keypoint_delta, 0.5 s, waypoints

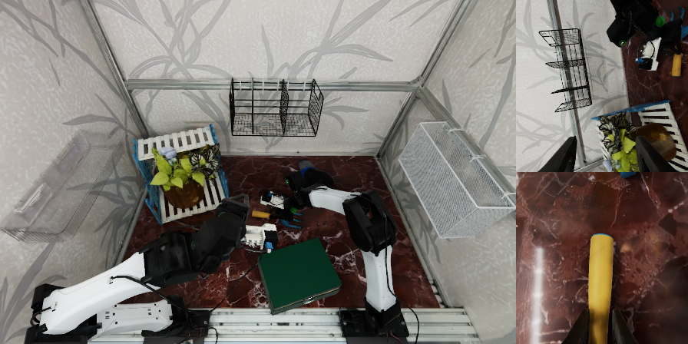R 64 857 505, -64 77 7, 12 1 99, 22. L -38 526 329, 32 37 87, -15 93 -34, 55. Camera 883, 0 76 65, 100 -1 0

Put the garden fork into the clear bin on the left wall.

R499505496507504524503504480 L500500500499504498501496502
